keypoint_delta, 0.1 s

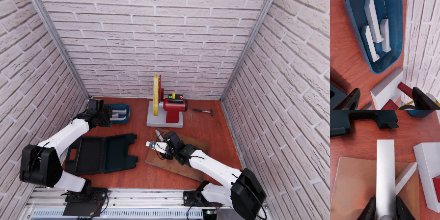R 9 765 364, -46 76 47, 22 -41 88, 27. L -317 715 552, 10 72 69, 9 -69 71, 75. Camera 887, 3 76 65, 100 -3 0

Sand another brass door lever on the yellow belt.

R480471512501444580489455525 L517501469539439512536468549
